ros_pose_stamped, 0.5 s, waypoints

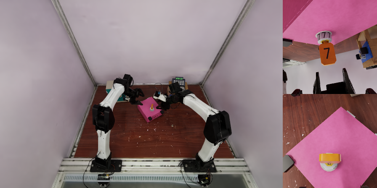R 379 -57 165, 19 67 -71, 96 -26 2, 56. L 399 65 192, -2 -72 -70, 96 -21 19, 69. Camera -112 59 873, 64 1 -77, 0 -100 -2
right_pose: {position: {x: 0.3787, y: -0.0568, z: 0.1646}, orientation: {x: -0.733, y: -0.564, z: -0.306, w: 0.225}}
right_gripper: {position: 0.0558}
left_pose: {position: {x: 0.3992, y: 0.0649, z: 0.1924}, orientation: {x: 0.740, y: 0.548, z: -0.242, w: 0.305}}
left_gripper: {position: 0.0692}

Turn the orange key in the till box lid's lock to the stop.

right_pose: {position: {x: 0.3883, y: -0.0258, z: 0.1320}, orientation: {x: -0.737, y: -0.554, z: -0.312, w: 0.227}}
right_gripper: {position: 0.0563}
left_pose: {position: {x: 0.3988, y: 0.0647, z: 0.1924}, orientation: {x: 0.741, y: 0.548, z: -0.242, w: 0.305}}
left_gripper: {position: 0.0703}
